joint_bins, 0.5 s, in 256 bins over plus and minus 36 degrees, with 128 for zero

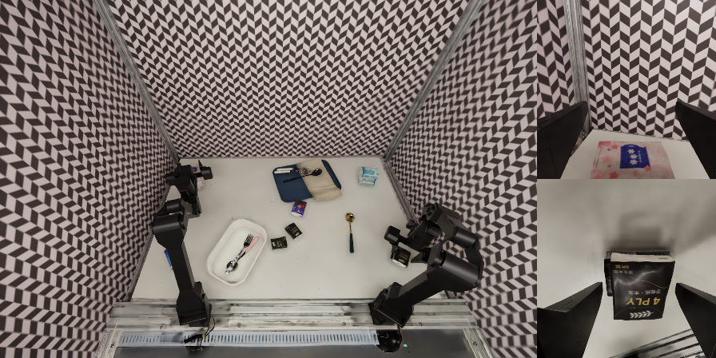R joints -35 95 56 -62 0 1, 186 -436 40, -14 10 -98, -59 -81 0, 66. L joints 12 125 62 67 0 0, 563 422 160, 98 21 7, 21 -98 0, 79. Camera -110 67 878, 63 0 -78, -1 -100 -1

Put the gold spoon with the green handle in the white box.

128 124 138 114 128 128 194 128 128 128 128 128 128 234
